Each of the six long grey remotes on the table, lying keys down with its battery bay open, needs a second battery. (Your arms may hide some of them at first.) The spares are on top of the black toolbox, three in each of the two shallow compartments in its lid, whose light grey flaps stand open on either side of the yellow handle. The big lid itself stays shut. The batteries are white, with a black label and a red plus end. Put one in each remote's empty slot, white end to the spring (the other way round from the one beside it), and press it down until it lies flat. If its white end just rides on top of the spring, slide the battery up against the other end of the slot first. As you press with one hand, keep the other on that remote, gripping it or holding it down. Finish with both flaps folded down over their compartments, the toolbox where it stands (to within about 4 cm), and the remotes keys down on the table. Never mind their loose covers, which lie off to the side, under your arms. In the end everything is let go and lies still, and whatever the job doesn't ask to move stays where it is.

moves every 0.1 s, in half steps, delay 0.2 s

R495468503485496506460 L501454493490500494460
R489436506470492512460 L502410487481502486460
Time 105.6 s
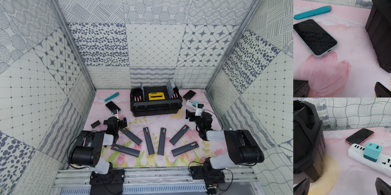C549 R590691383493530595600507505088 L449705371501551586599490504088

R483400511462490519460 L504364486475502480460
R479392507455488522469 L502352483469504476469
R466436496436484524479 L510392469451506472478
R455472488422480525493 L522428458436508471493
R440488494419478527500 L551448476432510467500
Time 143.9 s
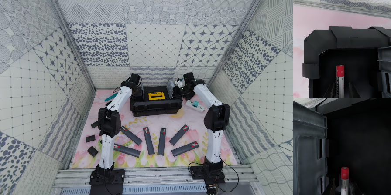C549 R551677409444576532582556511018 L482678411511586550599485506018

R502512499 L498508496
R504512498 L498508496
R504512498 L498508496
R504512498 L498508496
R504512498 L499508494
R503512496 L499508494
R504512495 L499508494
R504512495 L499508494
R504512495496502497489 L499508494496500502490
R504510495496502497489 L499506494496500502490
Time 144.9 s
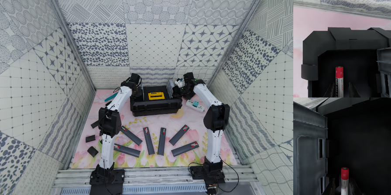C549 R551677409443576532582556511018 L482678412511586550599485506018

R504508495496502497495 L500506496496500502495
R504506495 L502504495
R504506495 L502504495
R503504494 L502504495
R520478498502500499500 L493474495503500501500
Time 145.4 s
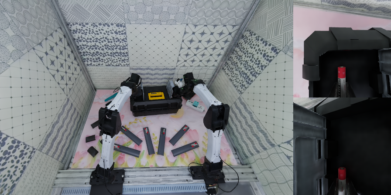C549 R550678410443576532582556511009 L482678412510586550599485506009

R538454502506500499500 L484444495508500498500
R564420499504500498500 L471406484504498500500
R583386498502500499500 L460368477502498499500
R572380474504500498500 L462366457504490498500
R551396435502498495500 L470396432502486499500
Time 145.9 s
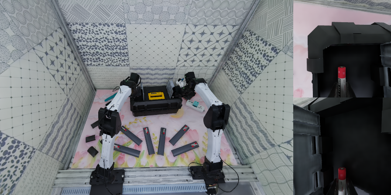C549 R560671411447579531584554507009 L479669410509588547599486507009

R524428416497496495500 L478442419494484501500
R503430409503496494500 L481442417500478500500
R496422411512498493500 L490426419511476499500
R493420421518498492500 L493420426517476498500
R486422430523500492500 L495414429521474497500
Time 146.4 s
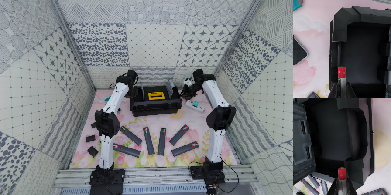C549 R566670395453586520588548498009 L475669393502594534598492517009

R483434436523502492500 L492420431521470497500
R485446444519504494500 L491432439519472497500
R476458452519504494500 L488442441519472497500
R468470458521506493500 L485450440519470497500
R461480455518508492500 L483456436516470496500
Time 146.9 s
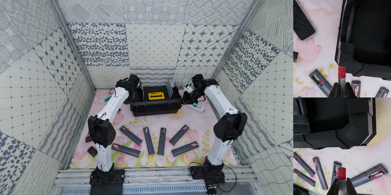C549 R564670379462591517592539497009 L474666379496595531596495529009

R455488463518508492500 L481468440518468495500
R451490477519510494500 L476482445518466495500
R447498483520512496500 L473498446516464496500
R462482498521512500500 L484484475521472493500
R461482499522512502500 L484492488523474492500
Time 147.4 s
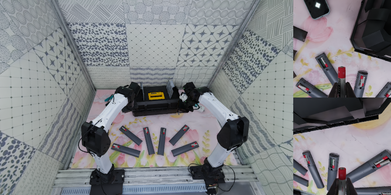C549 R556679367473595513596528494009 L470672365489596524591499542009

R457482501522512502500 L482504492523472492500
R445498487518510499500 L475522484521470493500
R454484496518508504500 L482502496521476493500
R453488498516512505500 L483502502523476492500
R452494499515514503500 L480508504525472491500
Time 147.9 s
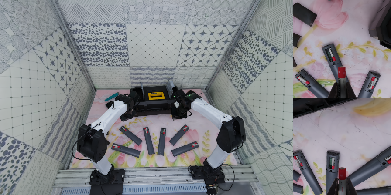C549 R548688360481598511598520491009 L467683356486597517585503553009

R442510486512512500500 L470528491521468493500
R450502493511508503500 L477508499521474493500
R452510497510510501500 L481508506524474494500
R451516498510512501500 L482512508524474494500
R441522489509512500500 L475526500521472493500
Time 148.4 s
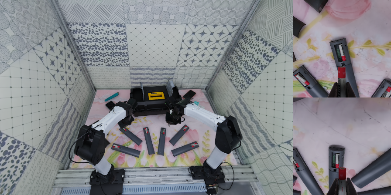C549 R542695355488599511598514487009 L463693352484598514578504563009

R450514491508510502500 L477514504519474494500
R461510503507510505500 L486508517523476492500
R471506514510512506500 L496502525526480493500
R472506515507510505500 L496506523521482493500
R473506513507506505500 L498504522519482494500
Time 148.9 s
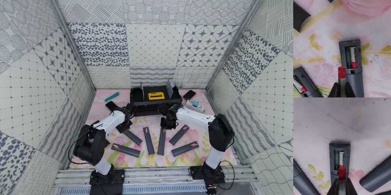C549 R536704350494599509598507482009 L459703347483598510570505572009

R473500513508504507500 L496502523518484495500
R474492514509504509500 L497504520516486496500
R474490514509504509500 L496504518515486494500
R474490514509504509500 L498502517515488494500
R475492512508502507500 L499500519515488494500
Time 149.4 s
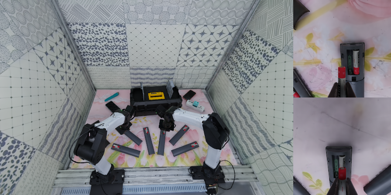C549 R535709349498600508598504479009 L459708347483598510565503576009

R476490511508502507500 L499500519513488495500
R477486513508502507500 L499494519514490497500
R478480514509502509500 L499490519514492497500
R479476516510500510500 L499486519514492497500
R481476515508500510500 L499484519514494497500
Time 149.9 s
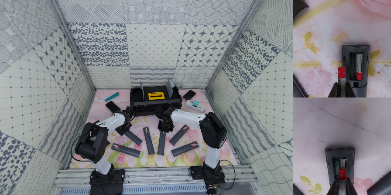C549 R534712348499600507598502478009 L458710347483598510563503578009

R481476515508500510500 L499484519514494497500
R481476515508500510500 L499484519514494497500
R481478515508500510500 L500484516512494498500
R483478514508500510500 L500484512511496499500
R484478513507500508500 L499484510509498500500
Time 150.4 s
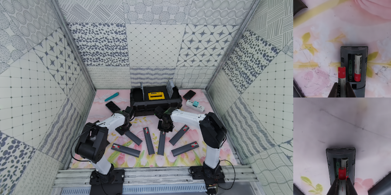C549 R534712349498600508597503478009 L459710348484598512561500579009

R487480509506500506500 L498488505506500499500
R491482505505500504500 L496494502
R496488502
R500492500
R500496500
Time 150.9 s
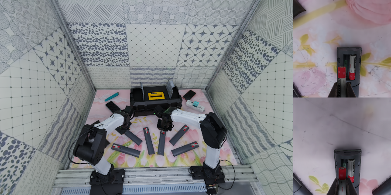C549 R532709350496599511597506478009 L459708349485598515560497580009

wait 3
R506504494497498499500 L505502509504498498500
R510506492495496496500 L509504520507498496500
R509512491495496496500 L508510518505498497500
R510518492494496494500 L508516514502500499500
R508524493493496492500 L504524507496500502500
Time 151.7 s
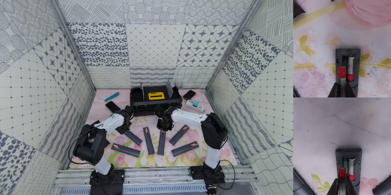C549 R532709350496599511597507478009 L459708351486597518560494580009

R508532493493496492500 L504530503492500502500
R508536493492494490500 L501534502492500502500
R508542493492494490500 L501530502493502504500
R506540494492494490500 L501522502
R506534499496496493500 L498518501496502505500
